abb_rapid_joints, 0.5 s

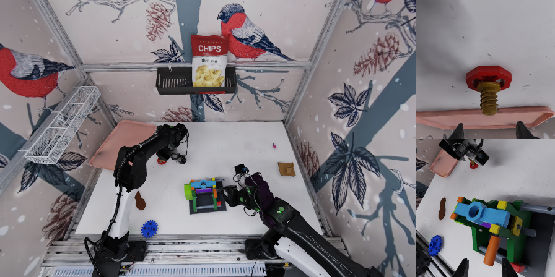R joints 37 37 29 -25 -11 33, 186 -119 184, 53 66 -53, 38 -74 -55, 26. L joints -25 135 115 -71 -31 88, 444 190 70, 20 48 -85, -92 40 1, 46. Camera -127 -58 881, 64 0 -77, -1 -100 -1
T_ROB_R: MoveAbsJ [36.8,36.7,29.0,-24.6,-11.0,32.9], vmax, fine, tool0;
T_ROB_R: g_MoveTo 25.6;
T_ROB_L: MoveAbsJ [-25.0,134.7,115.0,-71.1,-30.8,87.9], vmax, fine, tool0;
T_ROB_L: g_MoveTo 46.2;

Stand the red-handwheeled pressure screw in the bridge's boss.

T_ROB_R: g_MoveTo 26.3;
T_ROB_L: MoveAbsJ [-23.5,134.6,111.1,-66.4,-30.5,89.3], vmax, fine, tool0;
T_ROB_L: g_MoveTo 46.5;
